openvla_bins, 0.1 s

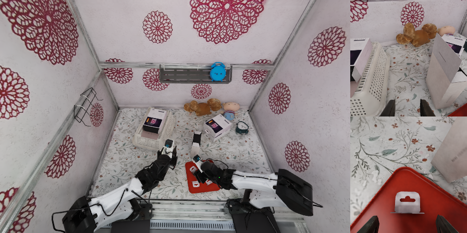R 135 325 883, -45 10 89, 74 -51 44, 65. L -14 168 789, 33 -51 79, 94 26 -22, 29. Camera 937, 0 -65 -76

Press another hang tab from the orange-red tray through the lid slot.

128 130 130 128 128 129 182 128 128 128 128 128 128 82
